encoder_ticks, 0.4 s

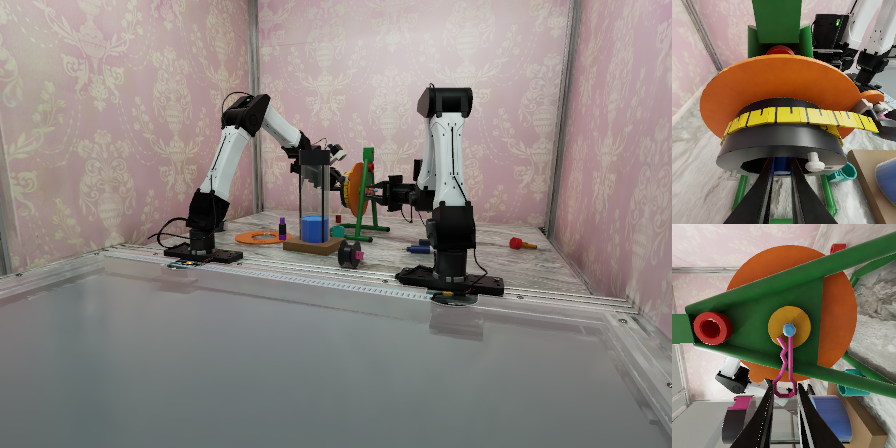R joints 19 108 32 79 -53 93, 325 -46 151, 30 96 0, -1 0 -100, 23. L joints -13 119 91 -40 68 68, 396 53 153, -7 -93 -36, -100 8 -2, 16. Camera -796 -343 273, 92 33 -19, 34 -94 0
2267,3273,2410,2949,1443,3105,23,1904,3405,3086,1589,2818,2827,16

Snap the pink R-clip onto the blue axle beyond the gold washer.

2270,3275,2414,2943,1454,3105,0,1904,3405,3086,1589,2818,2827,0
